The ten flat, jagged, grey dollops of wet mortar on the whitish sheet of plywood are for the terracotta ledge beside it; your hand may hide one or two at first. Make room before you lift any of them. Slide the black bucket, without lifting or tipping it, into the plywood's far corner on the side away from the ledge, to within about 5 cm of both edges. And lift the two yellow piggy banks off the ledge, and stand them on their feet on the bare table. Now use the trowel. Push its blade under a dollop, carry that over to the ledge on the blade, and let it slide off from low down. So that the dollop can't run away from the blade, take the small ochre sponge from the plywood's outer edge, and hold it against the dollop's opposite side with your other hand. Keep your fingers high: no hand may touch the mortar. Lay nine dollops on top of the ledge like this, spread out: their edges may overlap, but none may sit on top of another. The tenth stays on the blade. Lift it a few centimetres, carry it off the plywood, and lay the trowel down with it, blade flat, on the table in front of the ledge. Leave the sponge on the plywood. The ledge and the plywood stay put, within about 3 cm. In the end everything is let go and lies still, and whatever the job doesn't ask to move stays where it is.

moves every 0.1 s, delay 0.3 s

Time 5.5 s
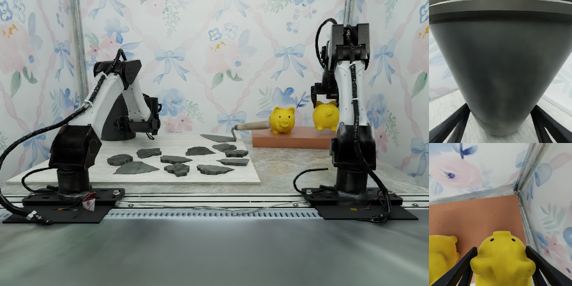C513 R615530545512583555598500478080 L407548551425509565566498575093

R500495500 L476500496500494501500
R500495500 L476500496500494501500
R500496500 L476500496500494501500
R500496500 L476500496500494501500
R500496500 L476500496500494501500
R500496500 L476500496500494501500
R500496500 L476500496500494501500
R500496500 L476500496500494501500
R500496500 L476500496500494501500
R500497500 L476500496501494501500
R500497500 L476500496500494501500
R500497500 L476500496500494501500
R500497500 L476500496500494501500
L476500496500494501500
L476500496500494501500
L476500496501494501500
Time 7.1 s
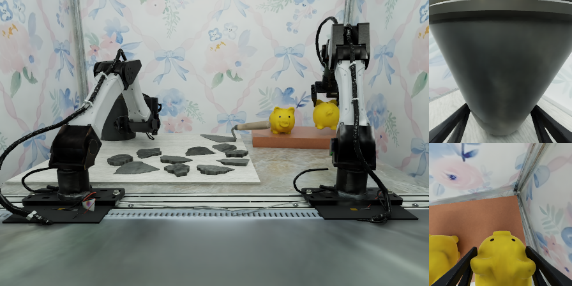C513 R615529544512582556598500478080 L407548551425509565566498575093

L476500496500494501500
R505499488503504499490 L487494485502492500500
R509498475504508498490 L498488473504491499500
R511500449503511499490 L513492458496494501500
R514497436504514498490 L528492448487498503500
R514501426504516498490 L517485441473507504500
R514505423503517497490 L504480438461516504500
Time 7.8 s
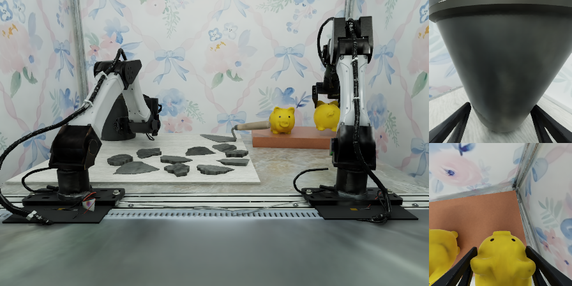C513 R615530535514582555597501474080 L406550546422511562563501578093

R513510424502517498490 L485481432453519504500
R513513424501517498490 L475488432448521504500
R512517420498517499490 L480502432443524504500
R510520416496517499490 L487513430439528502500
R506522416495514501490 L487512438441532497500
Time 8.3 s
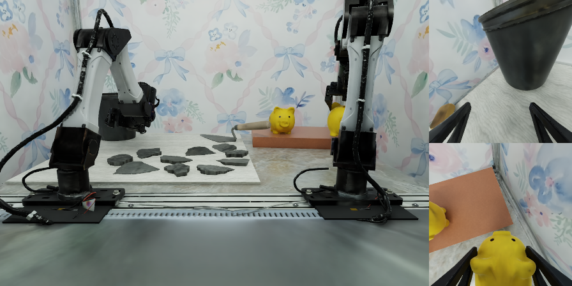C513 R618530501524581553590502456080 L404542520428533561569536563093

R503524415494511502490 L483507445444535492500
R503524417494511502490 L478513454446536483500
R502523418494510503490 L478518463448538475500
R500528431495508503490 L478521471453537468500
R499534442495506503490 L479526474455537463500
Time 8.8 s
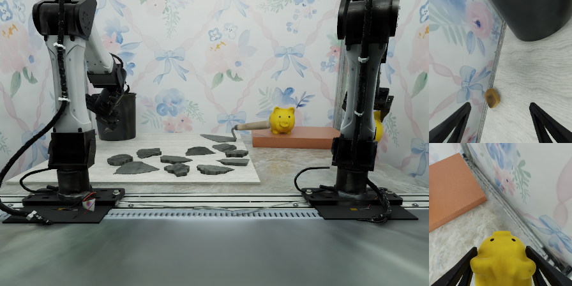C513 R622532466536580548578502437080 L390541498444570544581558510093

R499539462495501502490 L486524478462533464500
R500540477496498501490 L492517482469529466500
R500536488497496501490 L503509485478524473500
R500531493498495501490 L509505489484519479500
R502521495497497501490 L516503489490513485500
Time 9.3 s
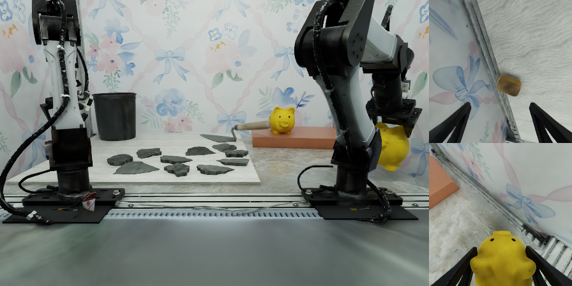C513 R624540443543579542568502427080 L369545493481597513591523464093

R502515495497498501490 L517501491494509489500
R501511497497498501490 L517501494497506492500
R499512498497498502490 L514501497499505493500
R497512499497498502514 L512501500500504494500
R497513499497498503513 L511501500500503494500
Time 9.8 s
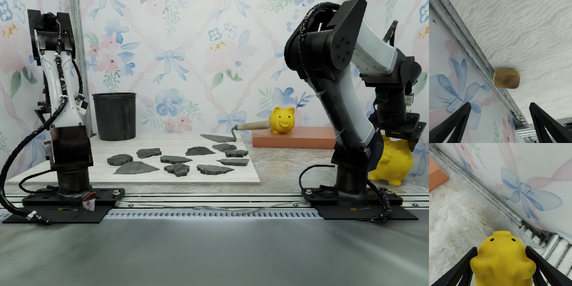C513 R625545440544579542568501427080 L368546491494600501587505451093

R497512499497498503511 L509501500500502495500
R496514499496498503500 L506500501500501497500
R495513498496499503500 L503500501
R496510498497499503500
R498505498
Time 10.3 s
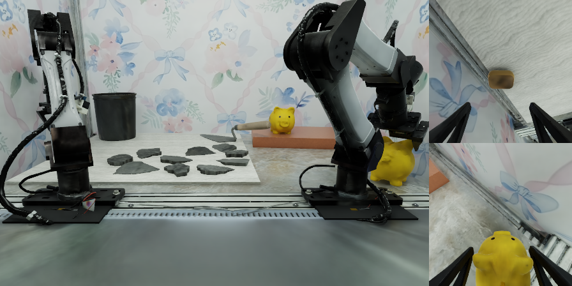C513 R626545440545579543569500427091 L371546490499600501586501449093

R499502499
hold
hold
hold
R495492495498500502500
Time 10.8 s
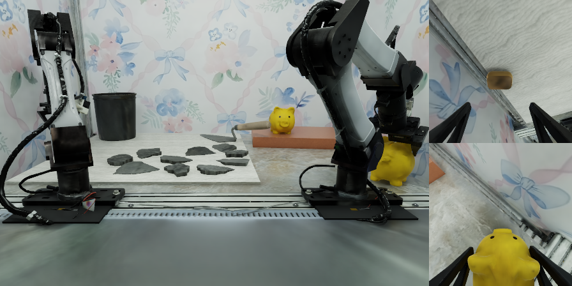C513 R625548440542581541569501428091 L371546490500600501586500448093

R491484491497501503500
R492462492498502501500
R495445495500503499500
R484448519501496498500
R470462542501489500500
R458480559499483503500
R460486562499485503500
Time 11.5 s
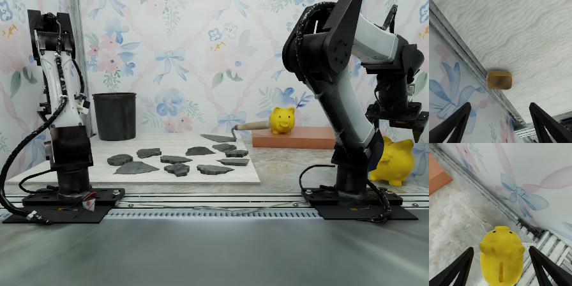C513 R624533441544579542570499429091 L371546490500600501586500448093

R465487564499487502500
R467483567502487500500
R469478571504486499500
R469475574506486498500
R468476576506486498500
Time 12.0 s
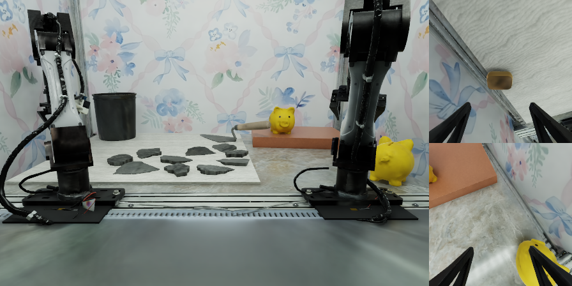C513 R603530467523584548590500456091 L371546490500600501586500448093

R467479576505486499500
R467483574505488499500
R466485573504489499500
R464489571504490500500
R464490571503491500500
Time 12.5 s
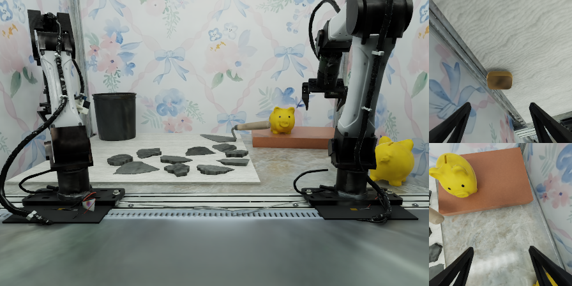C513 R589525496512583554598500478091 L371546490500600501586500448093

R469493563503493500500
R472494554502494500500
R480496537501496500500
R486497526500497500500
R493499513
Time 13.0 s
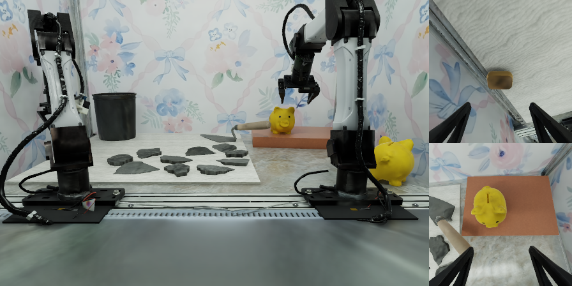C513 R575523523504582558600501491091 L371546490500600501586501448093

R496500506
R498501502
R498501502
R498500503
R498500503
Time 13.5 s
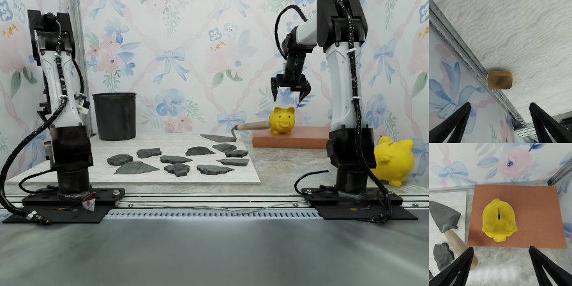C513 R572522529503581558600501493091 L371546490500600501586501448093

R498500503
R498501502
hold
hold
hold
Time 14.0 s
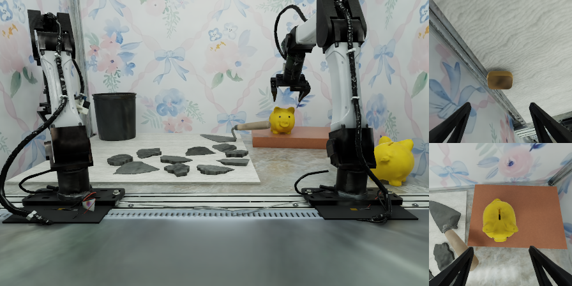C513 R572522530503581558600501494091 L371546490500600501586501448093

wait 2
R500506508
R500513515502500500500
R501525522
R502533526501500499500
R502530524
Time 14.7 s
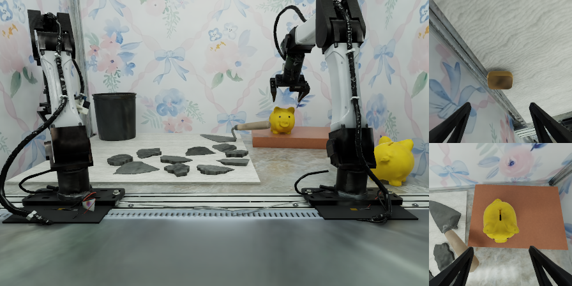C513 R571524531503582558600501494091 L371546490500600501586501448093

R503524521
R503510516503500500500
R504501514505500500500
R503496511505500501500
R503497508504500500500
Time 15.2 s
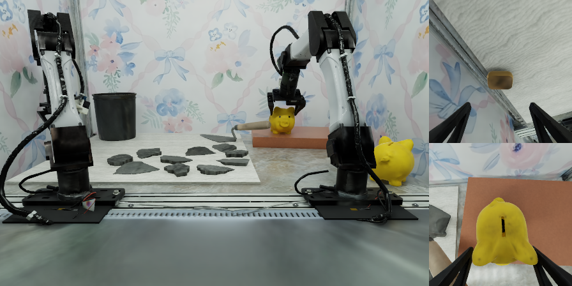C513 R571538538503584555600500495091 L371546490500600501586501448093

R503498507503501500468
R502498506502501500468
R503499505502501500478
R504500503501501500480
R503500502501501500480
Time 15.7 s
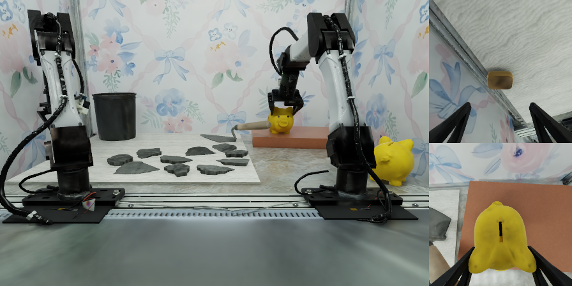C513 R571537539503582557600500495081 L371546490500600501586501448093

R502500502501501500480
R502500502
R502500502
R502500501
R502500500
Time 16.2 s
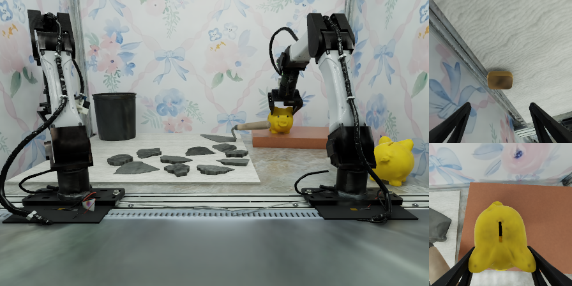C513 R571537540503582557600500495080 L371546490500600501586501448093

R502494497
R502487494499500500490
R502478492
R502469492500500500490
R501471494
R501476494
R501481493
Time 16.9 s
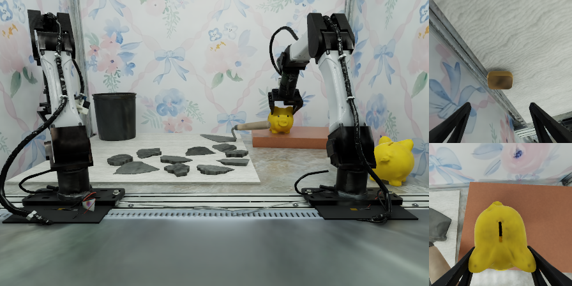C513 R571535540503583556600500495080 L371546490500600501586501448093

R501482494
R501481495
R501480496
R500480497503500500490
R500481498504500500490
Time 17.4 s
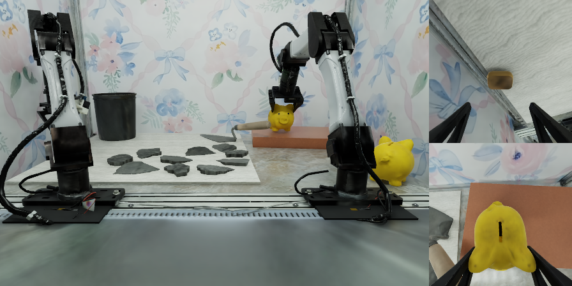C513 R571534539503583555600500495080 L371546490500600501586501448093

R500485500503500500490
R500493501
hold
R500507500
R500507499
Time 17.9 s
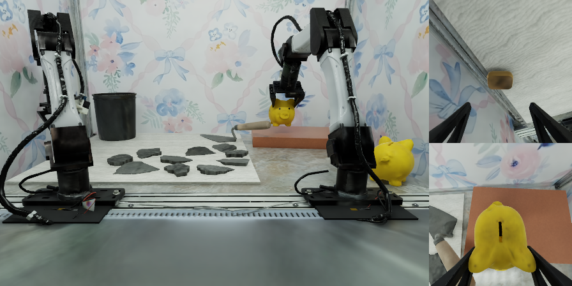C513 R571527538503581559600500495080 L371546490500600501586501448093

R500507500
R500507500
R500507500
R500506500
R500506499
R500506500
R500506500
R500506500
R499506500
R500506500
R500505500
R500503499
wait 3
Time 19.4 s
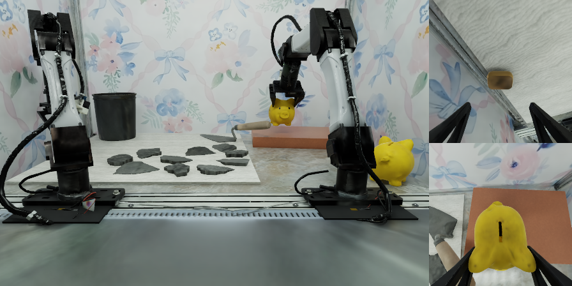C513 R571528538503582558600500495080 L371546490500600501586501448093

hold
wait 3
R508497490502501501490
R518496479504502501490
R532496456504506501490
R542483445507508501490
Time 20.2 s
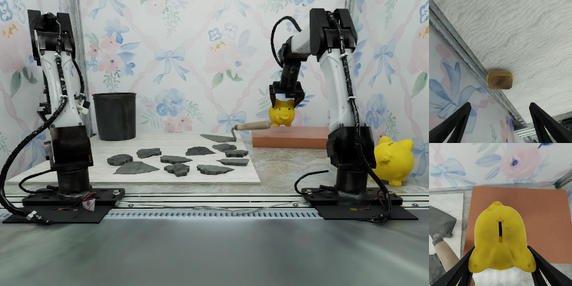C513 R571530538503582557600500495080 L371546490500600501586501448093

R547480437508510501490
R548483438508510500490
R546489439507509500490
R544494439506508500490
R544495440507508500490
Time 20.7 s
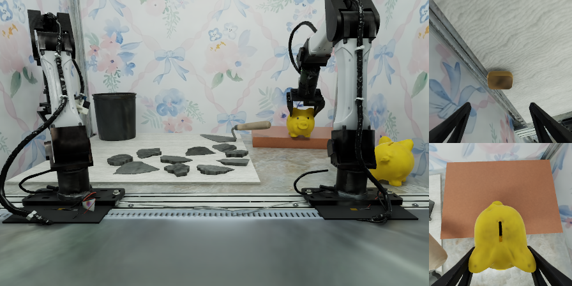C513 R589535512510584553598499482080 L371546490500600501586501448093

R543495440507508500490
R539499448507506499490
R534504456507505499490
R522513472506501499490
R512518484505498500490
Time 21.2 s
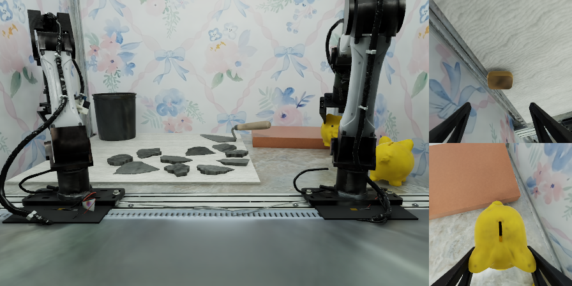C513 R609538482521583552593499464080 L371546490500600501586501448093

R504522495503496501490
R502523500502495501490
R502510505504496500490
R501503503503497500490
R497503499
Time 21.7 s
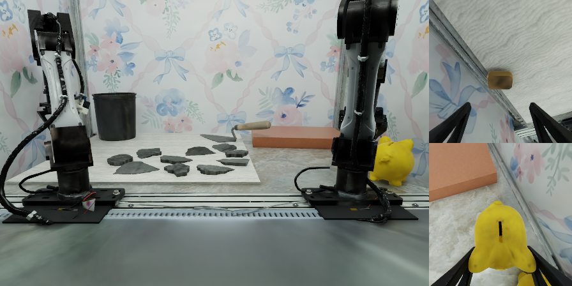C513 R616547472523583551592499460080 L371546490500600501586501448093

R497503498
R496503498499499502514
R496503498499499502513
R496503498499499502511
R497503498
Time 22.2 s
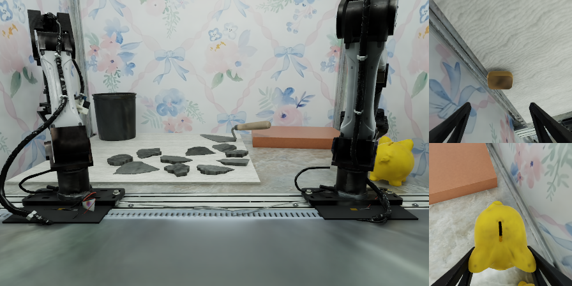C513 R617547473523581554592499462081 L371546490500600501586501448093

R497503498
R497503498
R497503498
R498502499
hold
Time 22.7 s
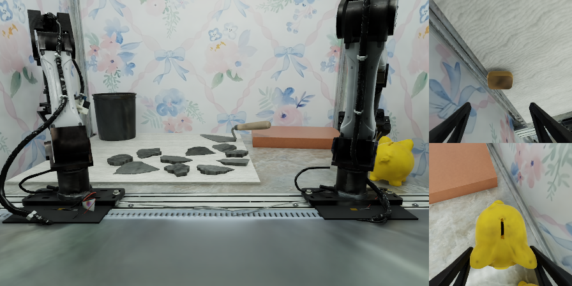C513 R617548473522581554593500462091 L371546490500600501586501448093

hold
hold
hold
R498491496499500500500
R495482491497500501500
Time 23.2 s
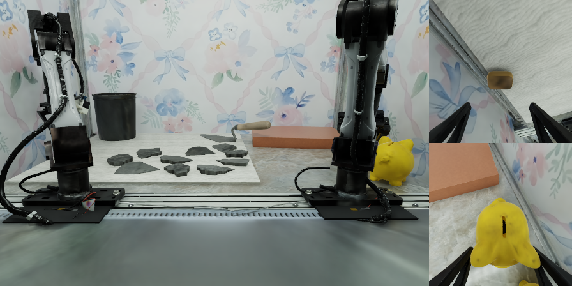C513 R616548472521582553593500463091 L371546490500600501586501448093

R495462491
R498440494501500499500
R490433505504494497500
R478440511503488497500
R455467524500477499500
R437487536498468500500
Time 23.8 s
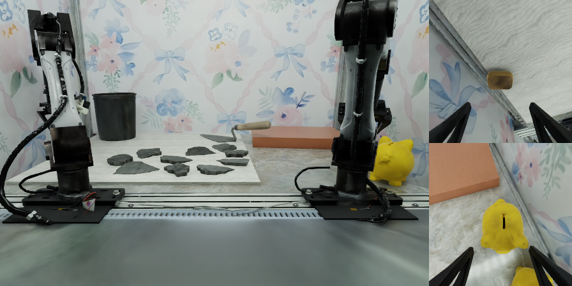C513 R616534471521582554593500463091 L371546490500600501586501448093

R429501544497463500500
R429504547497462500500
R431498550500462499500
R432493552502462499500
R432493553503463499500
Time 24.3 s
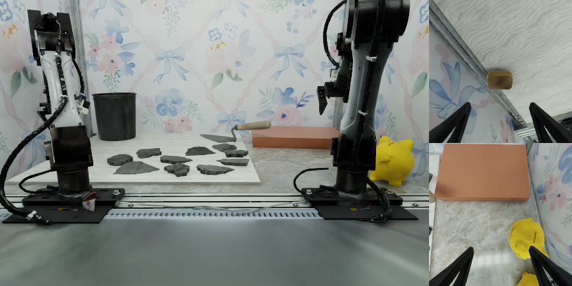C513 R594530484499584554600500501091 L371546490500600501586501448093

R432495553503464499500
R432500550503468499470
R432504547502472500470
R433507544501476500484
R434509544501479500500
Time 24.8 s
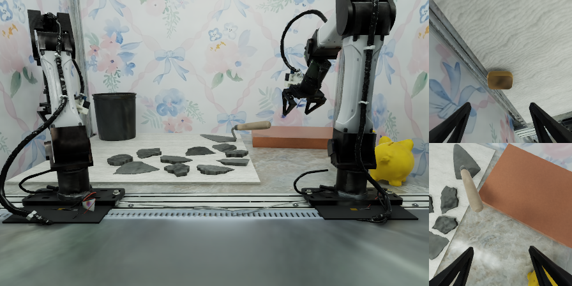C513 R568532506476585547589500546078 L371546490500600501586501448093

R441509538501483501500
R449508532501486501500
R463505522501490501500
R472501517501493501500
R482498508500495501500
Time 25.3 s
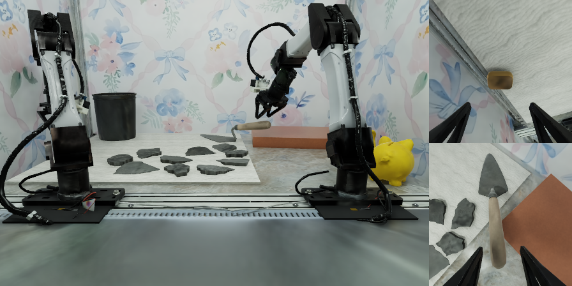C513 R544538524464585539573500568062 L371546490500600501586501448093

R488497503500497501500
R491497500
R491498499
R491498500
R491497500
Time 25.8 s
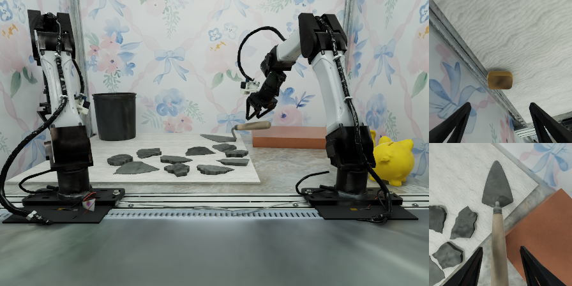C513 R539539528463585538570499571062 L371546490500600501586501448093

R492498500
R495499500
R498500500
hold
hold
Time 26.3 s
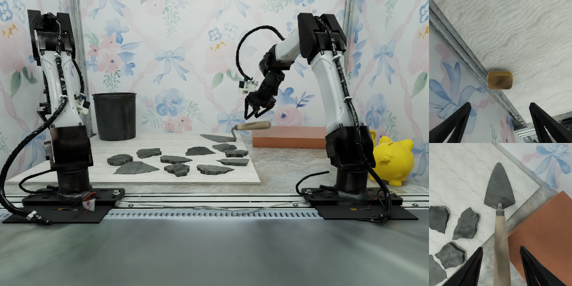C513 R537538528461584537569500572062 L371546490500600501586501448093

hold
hold
R496507510502501499492 L501514504501500500495
R492514520504503499492 L502528509501500500495
R487526524504502499495 L503540508
R485533523503503499500 L505546507
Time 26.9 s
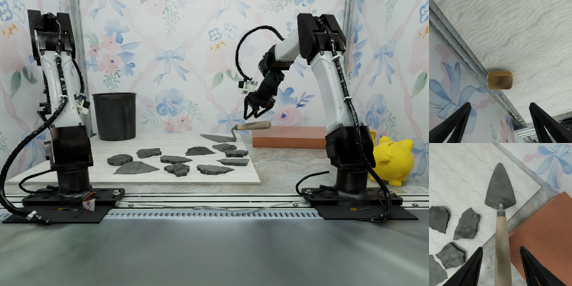C513 R537539528461584537569500573059 L371546490499600501586501448091

R488529520503503499500 L504540505
R491521518503503499500 L502531504501499500500
R496510512503502499500 L498516504
R498504507502501500500 L495506502
R500501504 L497503500
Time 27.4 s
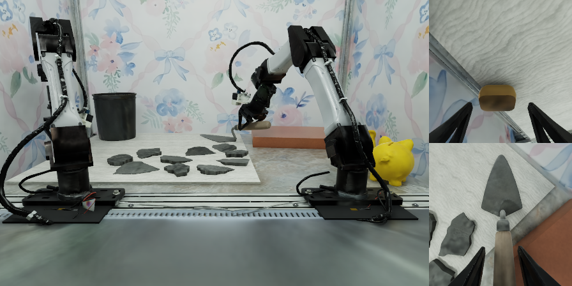C513 R531553533461585535568501573054 L372560491500600500585500448088

R501501503 L499503499
R501501503 L499503500
R501501503 L499503500
R501501503 L499503500
R501501503 L499503500
R501501503 L499503500
R501502502 L499502499
R501502501
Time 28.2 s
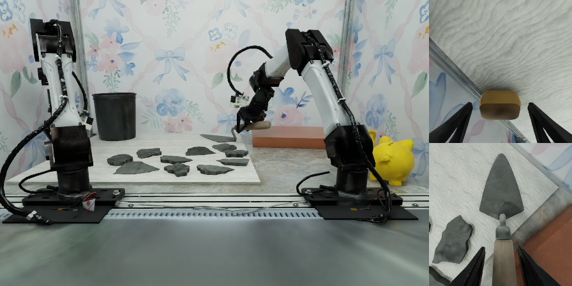C513 R530553534461585536568500573054 L372561492500600501585501448088

R501502500
R501502499
R501502499
R501502499
R501502498
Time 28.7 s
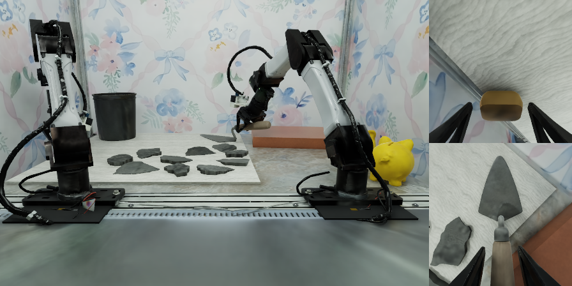C513 R530553535461584537569500573054 L371561492500600501586501448088

R500502498
R500502498
hold
hold
hold
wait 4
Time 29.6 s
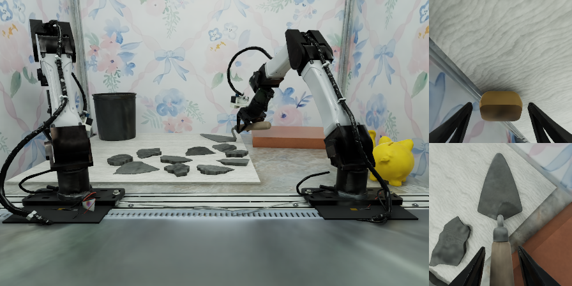C513 R530553535462585537569499573054 L371561492500600501586500448088

R500499500500499500460 L500500500500501500460
R500498500500499500460 L500500500500501501460
R500499500500499500464 L500500500500501500471
R500499500500499500474 L500500500500500500488
R500499500500499500474 L500499500500500500489
R500499500500500500474 L500499501500501500489
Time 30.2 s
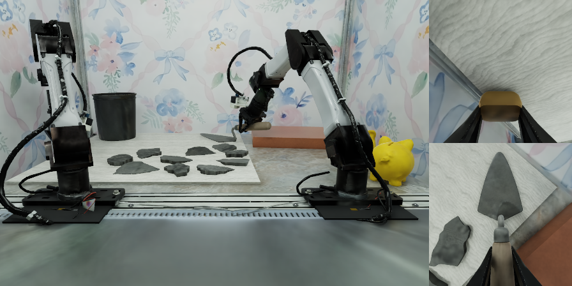C513 R530553535461585537569500573027 L371562492500600501586500448051

R501495498499500500490 L502494499499500500490
R502492496 L504489497498500499490
R503481494498499500490 L506476497
R505471493 L506464499500500500490
R506461493 L504461502
R505452496502500501490 L505461502
R504450499505500502490 L505468502
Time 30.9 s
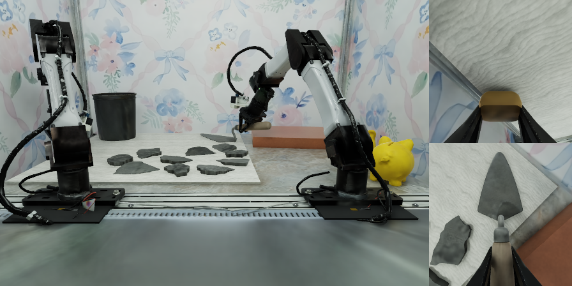C513 R531553533462586534568501573027 L372559491501600499586498448051

R503448503507500502490 L505474501502500502490
R502450505508500503490 L504480500502500502490
R501452507509500503490 L503482501503499502490
R500455509511500504490 L502483501503499502490
R500456511512500504490 L502483501503499502490
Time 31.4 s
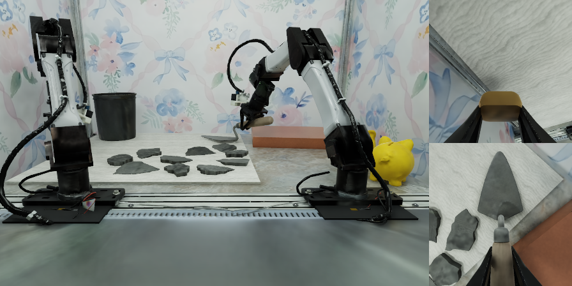C513 R532549530464589528568505573027 L373554491502600498585498448051

R500456511512500504490 L502486501
R500456511512500504490 L501492501
R499459511511500504490 L500498500
R499466511510500503490
R499478510507500503490
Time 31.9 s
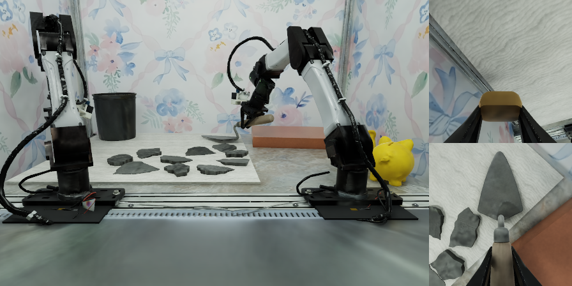C513 R532547529464589528568505573027 L373549491500600501585501448051

R499491507504499502490
R499501504
R498504502
R497504501
R497504501
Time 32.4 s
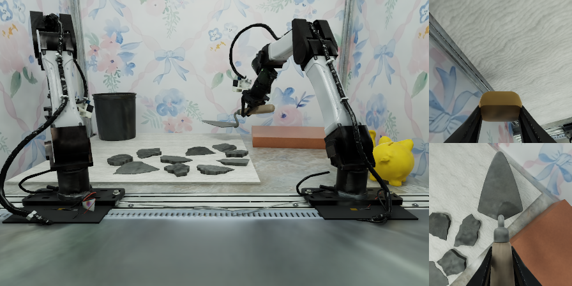C513 R533537532462585536568499573027 L373549491500600501586500448051

R497504501
R498505501
R499505501
R499505500
R499505500
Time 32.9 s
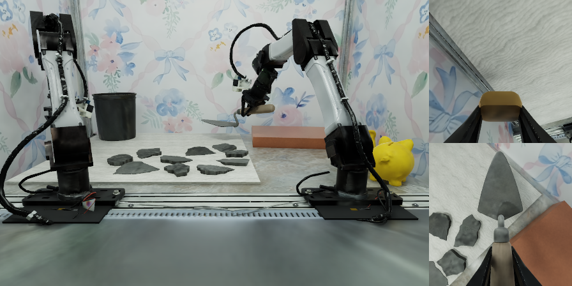C513 R532537532461585536568500573027 L373549491500600501586501448051

R499506500
R500505500
R500505500
R500504499
R500503499
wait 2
R501499488497495497490 L508501501500485500490
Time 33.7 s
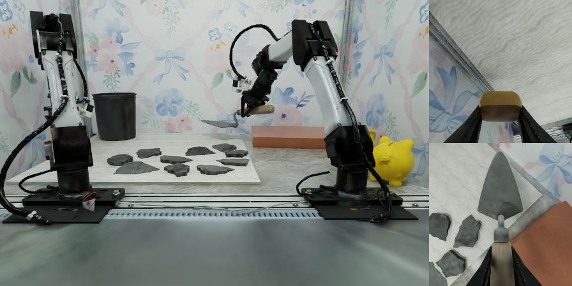C513 R532538532461585536568500574027 L373549491500600501586501448051

R502497477495490494490 L516501502500469499490
R500491464493483490490 L531501502500451499490
R498484453491478488490 L543501501500440498490
R494478449492475487490 L549498500501432499490
R489476445492473487490 L548492501503427501490
R486480445492472487490 L546490502503425501490
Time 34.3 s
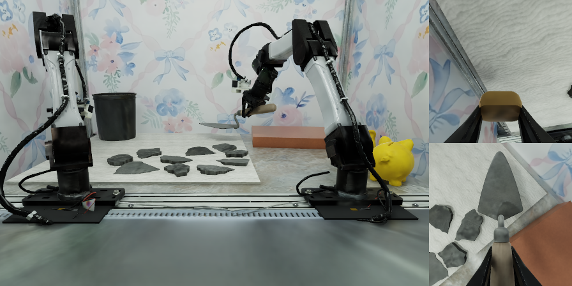C513 R533536528463588529559499581027 L381552492501600499598498480051

R488483445493471487490 L545492501503423501490
R491490448494472488490 L545494501502423500490
R494499449494472489490 L545496499501422500490
R495507450495475490490 L545495500502423499490
R493510451496478492490 L546495499502423499490
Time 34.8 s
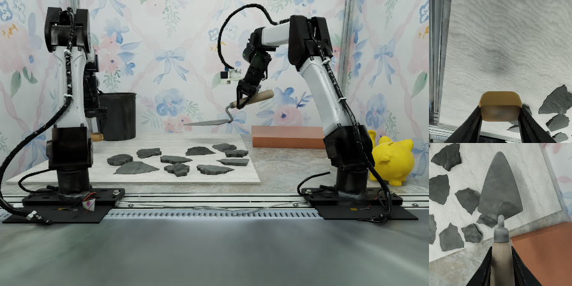C513 R523527513464592513524495597027 L403551494501600500575500566051

R493514455496484493490 L546497499502427499490
R491511464498490495490 L547499500503432499490
R495506475499495497490 L535508498502449499490
R499502481500498497490 L523515495501465500490
R504497485 L510515495500479500490
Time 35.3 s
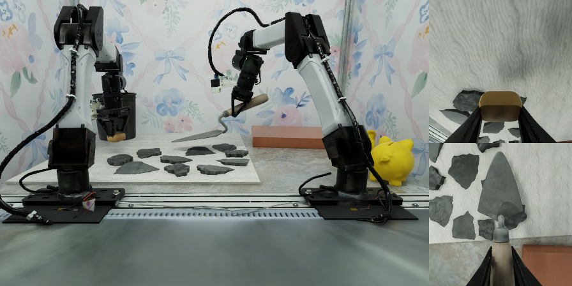C513 R517535500468595501502500600027 L421551496501600501510499600051

R507493486 L503513495500487500490
R507491485499500497490 L501508496500493500490
R508491484498500497490 L500506495499496501490
R508491483497500497490 L500504494
R509492482497500497490 L500504493
